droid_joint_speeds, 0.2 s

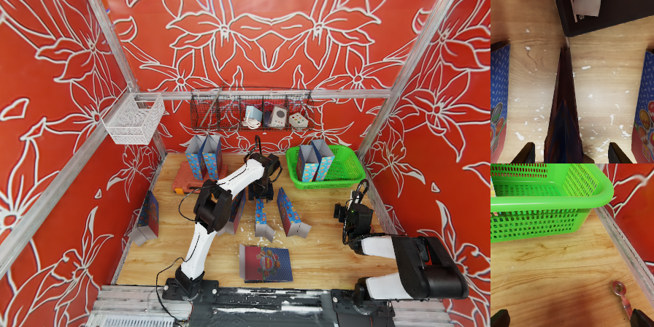R joints 4 82 16 39 19 -2, 346 -341 77, 86 -29 -42, -24 -95 18, 94. L joints -36 126 112 -78 2 -39, 341 57 93, -4 -2 -100, 7 -100 2, 54. Camera -151 72 881, 67 6 -74, 7 -100 -2

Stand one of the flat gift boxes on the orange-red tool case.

[0.00, 0.00, 0.00, 0.00, 0.00, 0.00, 0.00, 0.00, 0.03, 0.06, -0.05, -0.01, 0.00, 0.49]
